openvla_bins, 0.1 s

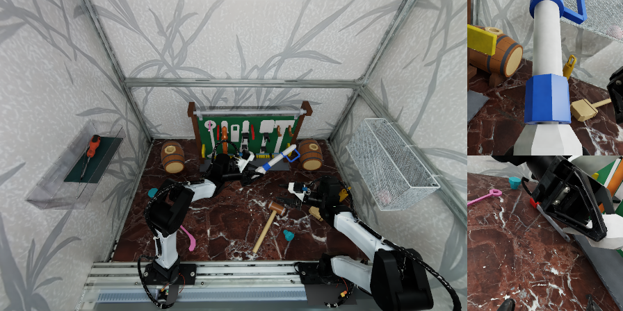R 193 152 786, -91 -13 40, 30 -87 39, 49. L 113 75 840, 97 -5 22, 22 53 -82, 38. Camera 883, 1 -64 -77

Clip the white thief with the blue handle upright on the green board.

129 125 124 125 125 142 138 131 124 120 130 140 128 0
